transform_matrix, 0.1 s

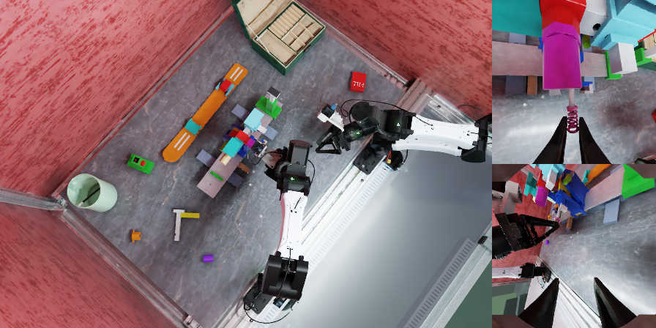R 160 -138 137, 45 73 -51, 24 -65 -72, 47. L 256 -11 137, 56 -21 -80, 3 -96 27, 14. Camera 149 255 1323, 13 -16 -98, -77 -64 0
right matrix: 0.859 0.240 0.453 0.160 -0.207 -0.647 0.734 -0.138 0.469 -0.724 -0.506 0.137; gripper: 0.047
left matrix: 0.830 0.026 0.557 0.256 0.172 -0.962 -0.212 -0.011 0.530 0.272 -0.803 0.137; gripper: 0.014

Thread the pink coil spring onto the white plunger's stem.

right matrix: 0.858 0.242 0.454 0.160 -0.207 -0.646 0.735 -0.138 0.471 -0.724 -0.504 0.137
left matrix: 0.829 0.027 0.558 0.265 0.174 -0.962 -0.212 -0.011 0.531 0.273 -0.802 0.138; gripper: 0.000
